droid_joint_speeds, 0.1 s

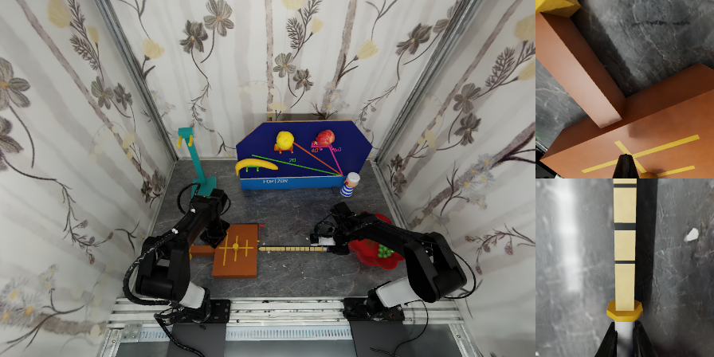R joints 20 87 44 -43 -12 -69, 217 -185 31, -1 23 -97, 100 -1 -1, 13. L joints -9 87 58 -66 3 -68, 226 261 83, -9 -2 -100, 84 -53 -6, 0. Camera -119 86 912, 63 -2 -78, -1 -100 1

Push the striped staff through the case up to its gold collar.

[0.00, 0.00, 0.00, 0.00, 0.00, 0.00, 1.00, 0.01, 0.02, -0.10, 0.12, 0.00, -0.01, 1.00]
